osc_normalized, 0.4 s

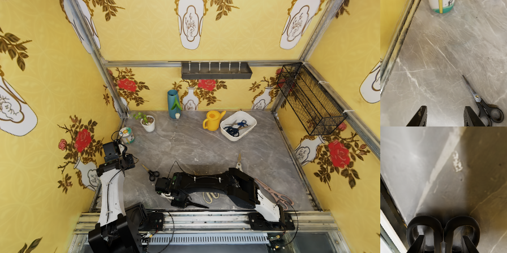R 95 123 19, -1 -1 -100, 97 -24 -1, 36. L 249 403 149, 53 17 -83, 31 -95 0, 38. Camera -126 69 888, 63 1 -77, 0 -100 -1

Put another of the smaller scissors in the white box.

[-0.004, -0.001, 0.001, 0.000, 0.000, 0.000, 0.16, 0.000, 0.000, 0.000, 0.000, 0.000, 0.000, 0.12]
